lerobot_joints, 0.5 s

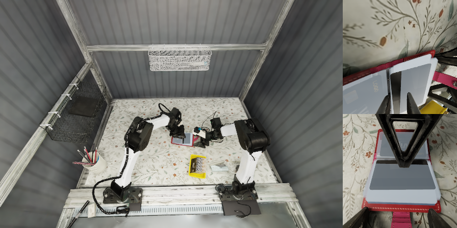R joints 8 112 49 -5 -47 -61, 331 -126 13, 13 77 -63, 99 -17 -1, 74. L joints -34 132 97 -40 31 -29, 352 -41 21, -12 -55 -83, -12 -82 56, 22. Camera -148 42 876, 64 -1 -77, -2 -100 -1
{"right_j1.pos": 8.4, "right_j2.pos": 111.6, "right_j3.pos": 49.3, "right_j4.pos": -5.1, "right_j5.pos": -47.4, "right_j6.pos": -61.3, "right_grip.pos": 77, "left_j1.pos": -34.4, "left_j2.pos": 132.1, "left_j3.pos": 96.6, "left_j4.pos": -39.6, "left_j5.pos": 31.2, "left_j6.pos": -29.5, "left_grip.pos": 23}

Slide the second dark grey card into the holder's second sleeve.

{"right_j1.pos": 9.3, "right_j2.pos": 112.5, "right_j3.pos": 50.4, "right_j4.pos": -6.0, "right_j5.pos": -47.6, "right_j6.pos": -60.7, "right_grip.pos": 78, "left_j1.pos": -34.8, "left_j2.pos": 132.6, "left_j3.pos": 97.7, "left_j4.pos": -40.0, "left_j5.pos": 30.6, "left_j6.pos": -29.9, "left_grip.pos": 23}
